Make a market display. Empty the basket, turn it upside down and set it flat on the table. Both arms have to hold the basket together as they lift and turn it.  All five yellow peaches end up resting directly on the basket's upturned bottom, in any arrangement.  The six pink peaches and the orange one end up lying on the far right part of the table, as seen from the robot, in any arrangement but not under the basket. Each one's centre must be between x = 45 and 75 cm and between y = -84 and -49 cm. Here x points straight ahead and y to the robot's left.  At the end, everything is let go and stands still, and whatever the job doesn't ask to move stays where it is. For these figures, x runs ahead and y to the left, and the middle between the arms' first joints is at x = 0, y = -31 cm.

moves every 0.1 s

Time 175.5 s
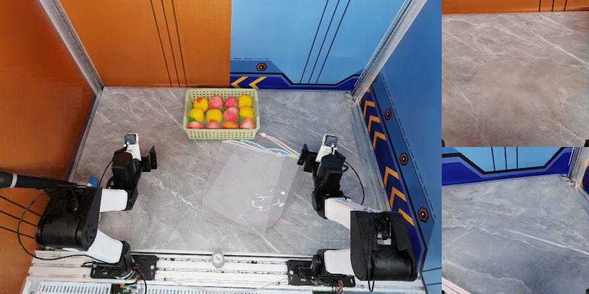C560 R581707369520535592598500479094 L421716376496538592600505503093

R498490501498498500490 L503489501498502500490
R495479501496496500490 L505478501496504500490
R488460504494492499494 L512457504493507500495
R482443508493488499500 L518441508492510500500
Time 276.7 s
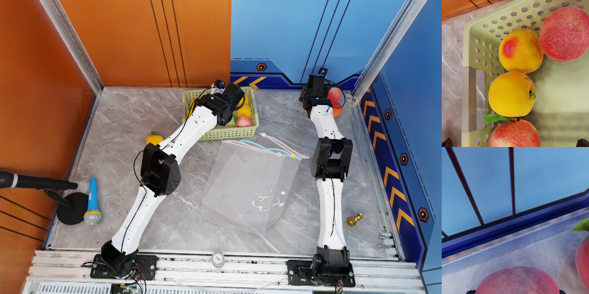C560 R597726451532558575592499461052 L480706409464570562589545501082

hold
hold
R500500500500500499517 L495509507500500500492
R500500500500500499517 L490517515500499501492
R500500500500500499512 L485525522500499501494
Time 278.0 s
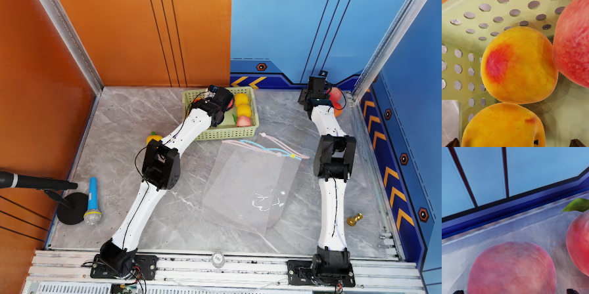C560 R597724446532561573592498461068 L472724420462570560588548501073

R498428501510500499500 L494516510
R498442499507500499500 L496511508
R498451498506500499500 L497508506
R498454498505500499500 L497508504
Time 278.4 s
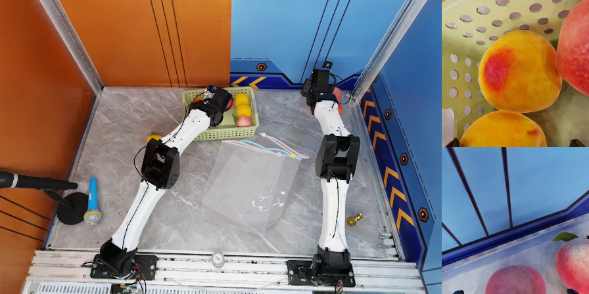C560 R597714447533556576592500461068 L472725422462569562588547502073

R498452497505500499500 L497509503
R498450498505500499500 L497509503
R498451497505500499500 L496509503
R497453497505500499500 L497508502
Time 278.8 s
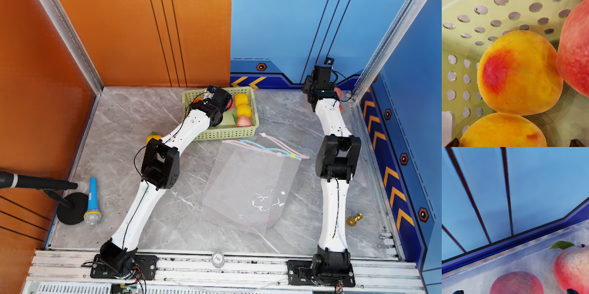C560 R597710448533555577592501461068 L471726422462569562588547502073

R497457496504500499500 L498506502
R497458496504500499500 L499505500
R497458496504500499500 L501504499
R497462496504500499500 L501502499
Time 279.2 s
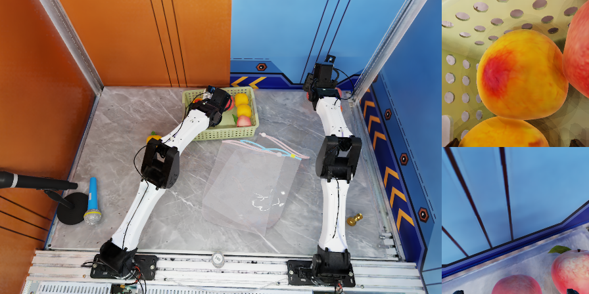C560 R597707448533554577592501460068 L471727423462569562588547502073

R497464496504500499500 L502502499
R497465496504500499500 L502501499
R496465496504500499500 L502501499
R496465496504499499500
R496465496504499500500
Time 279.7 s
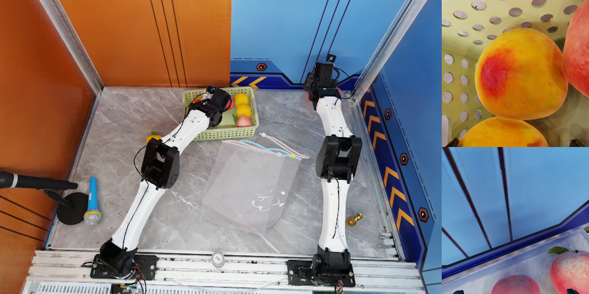C560 R597704448534553578592501460068 L471727423462569561588547502073

R496469496504499500500
R496480497
R497498498
R498513500497500500500
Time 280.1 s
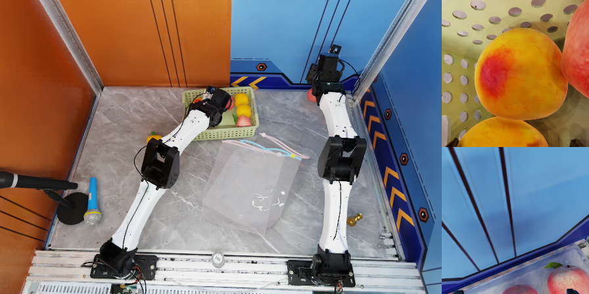C560 R597693447533548581592503461068 L471727423462569561588547502073

R499519500496500500500
R500516500497500500500
R501515501
R501514501
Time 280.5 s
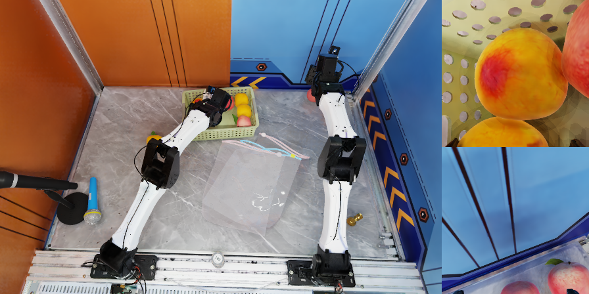C560 R596694447533549580592502461068 L471727423462569561588547502073

R501512501
R501511501
R501508501
R501504501
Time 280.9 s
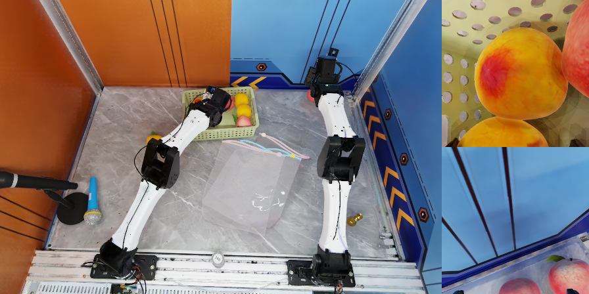C560 R596698447533551579592502461068 L471727423462569561588547502073

hold
R501497500
R500496500
R500496500
R500496500
R501496500
R500496500
R500496500 L500499500500500499495
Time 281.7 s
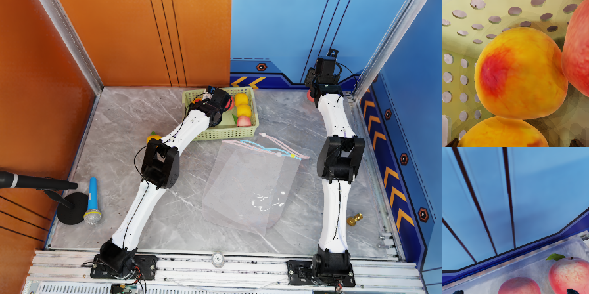C560 R596698447533551579592501461068 L471727423461569561588548502072

R500497500 L499500500500500500495
R500497500 L500500500500500500492
R500497500 L501499500500501500492
R500497500 L501500500500501499492
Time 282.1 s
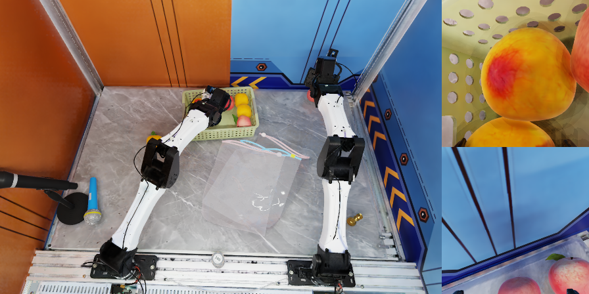C560 R596698447533551579592501461068 L469727423460569561588548503062

R500497500 L501500500500501499492
R500497500 L502500500500501499492
R500497500 L503500500500501499492
R500497500 L504500499500501498492
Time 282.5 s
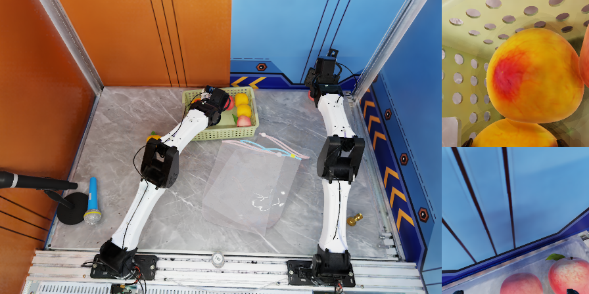C560 R596698447533551579592501461068 L469727423459568561587549504054

R500497500 L504501499500502498492
R500497500 L504501499500502498495
R500497500 L505500500499502498495
R500497500 L505500500499502499506
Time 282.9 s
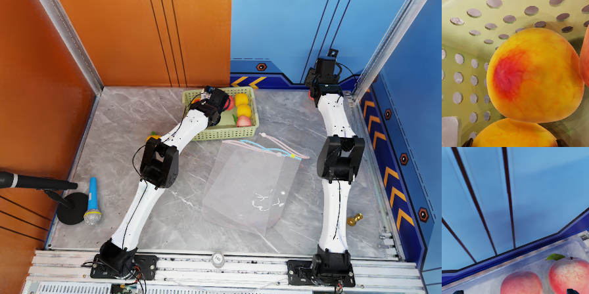C560 R596698447533551579592501461068 L469727423460568561588548504054

R500497500 L504500500
R500498500 L503501499
R500498500 L503501499
R500498500 L503501499
L503501499
L503501499
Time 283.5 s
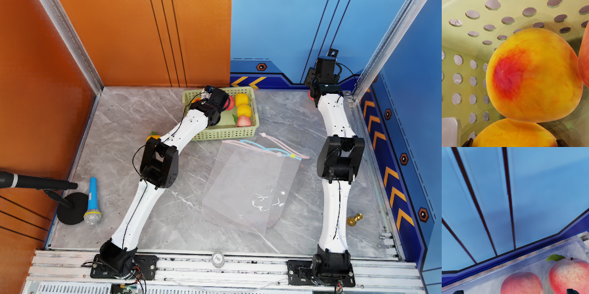C560 R596698447533551579592501461068 L469727423461568561588548503054

L502501499
L502501499
R500498500 L502501499
R500498500 L502501499
R500498500
R500498500
R500498500
R500498500
R500498500
hold
R500498500
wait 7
R500498500500500500509 L502497500
R500498500500500500509 L502494500
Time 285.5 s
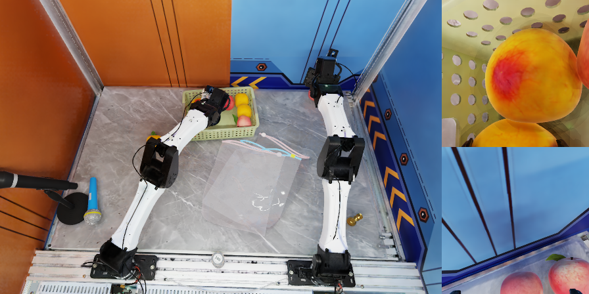C560 R596698447533551579592501461074 L469727423461569562588548502054

R500498500500500500505 L502490501
L501487502
L498480503502499501500
L492474504503497503500
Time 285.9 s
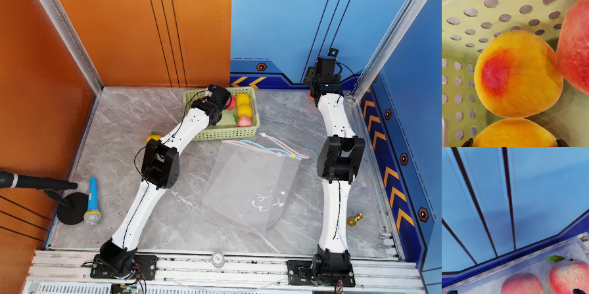C560 R596697447533551580592502461076 L474726422468573561590542496054

R492501496498498498500 L485465506506495504500
R483500492497497497500 L481456508508494504500
R470500486496495494500 L479457507509494505500
R459499483495493492500 L478453507510494505500
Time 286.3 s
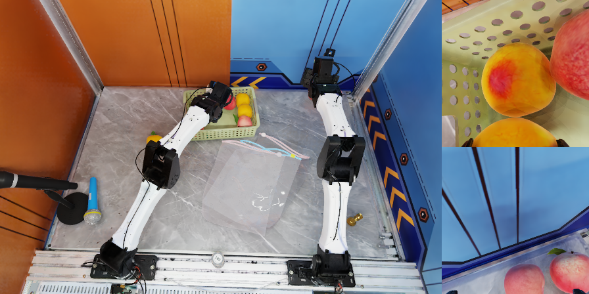C560 R592697444533553579593498463076 L475721423470573561591541496054

R463500487496494492500 L479452507510494505500
R464499488497494492500 L479445507512494504500
R467502486496494491500 L480437507513494502500
R466505482494494490500 L480432508514493501500
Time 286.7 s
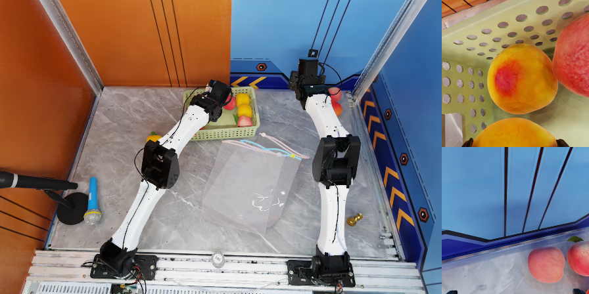C560 R578695440530554579595489471076 L475718423470572562591541496054

R463503482494494490500 L481431509515493500500
R459502481494493490500 L481436507514493500500
R459505479493493490500 L480441505513493500500
R461508478492494489500 L479440505513493500500
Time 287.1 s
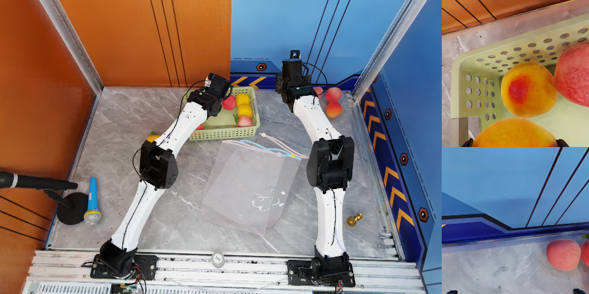C560 R564692436528554580596481479076 L476710423473571566593538498054

R463510477491494489500 L479438506514493499500
R464511477490494488500 L478437506514493498500
R465513475490494488500 L473437507514492497500
R465512475490494488500 L468437509514492495500
